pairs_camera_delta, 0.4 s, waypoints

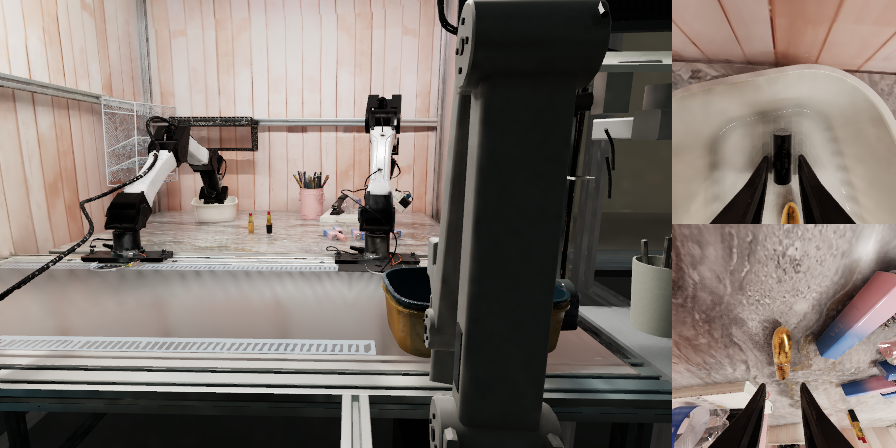R 121 -33 1409, -26 93 26, -36 15 -92, 37. L -470 -64 1650, -3 66 75, 100 0 5, 32. Camera 278, 0 -98 -19

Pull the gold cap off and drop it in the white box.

R: position x=-2 y=+22 z=+5 rotation rx=+0.5 ry=-0.9 rz=-0.2 grip=+1 | L: position x=+0 y=-29 z=-31 rotation rx=+1.1 ry=+3.0 rz=+0.5 grip=+1
